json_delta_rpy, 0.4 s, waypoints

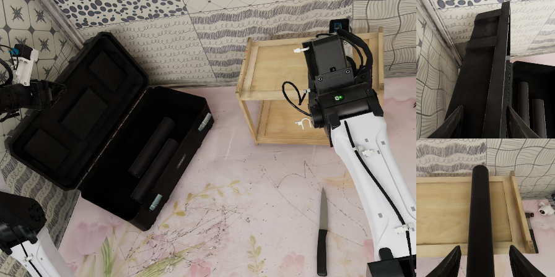R 511 -189 272, 78 -4 -62, -5 -100 1, 60. L 506 497 300, 75 -13 -64, -17 -99 1, 51. Camera 0 -205 866, 50 36 -79, 19 -93 -30

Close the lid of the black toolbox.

{"right": {"position": {"x": 12.5, "y": 6.6, "z": -42.2}, "rotation": {"roll": 0.3, "pitch": 1.4, "yaw": 1.2}, "grip": 0.64}, "left": {"position": {"x": -17.8, "y": -46.3, "z": 8.0}, "rotation": {"roll": 8.7, "pitch": -1.1, "yaw": -1.1}, "grip": 0.54}}
